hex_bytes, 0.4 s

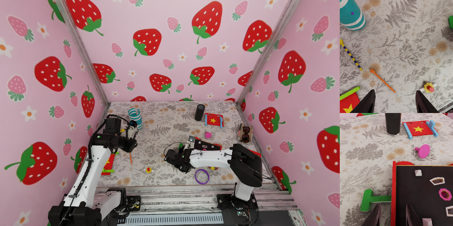R 133 766 403, 30 51 80, 94 -1 -35, 34. L -198 673 381, 25 86 45, 88 0 -47, 53. Camera 863, 1 74 67, 100 -1 0

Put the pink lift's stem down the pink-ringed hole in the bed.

9EA94A91A8F561F6FEA34800800800800800800738
